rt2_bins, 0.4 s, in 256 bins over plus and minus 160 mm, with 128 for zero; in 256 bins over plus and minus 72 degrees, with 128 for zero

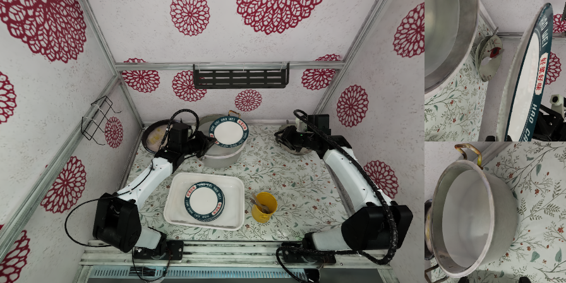R 401 -214 267, 66 45 -61, -17 -70 -69, 34. L 379 81 269, 56 -75 -34, 16 -31 94, 5. Camera -122 61 857, 64 3 -76, 2 -100 -2

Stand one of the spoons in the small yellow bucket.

0 161 53 128 86 120 138 164 138 130 123 131 131 128 255
